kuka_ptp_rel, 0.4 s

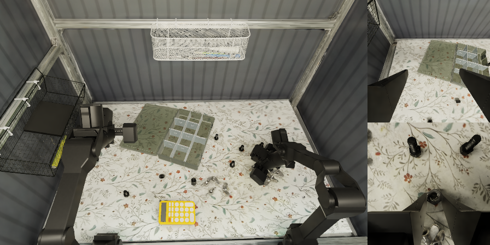R joints -2 97 51 -30 -19 -52, 325 -257 29, 24 32 -92, 80 -60 0, 21. L joints -1 69 74 -45 0 0, 349 297 292, 76 -2 -65, -2 -100 1, 86. Camera -116 66 887, 63 -1 -77, -2 -100 0

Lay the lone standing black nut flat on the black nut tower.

R: PTP_REL {A1 -0.20, A2 -0.26, A3 0.08, A4 -0.30, A5 -0.40, A6 -0.56}
R: GRIP(32.4)
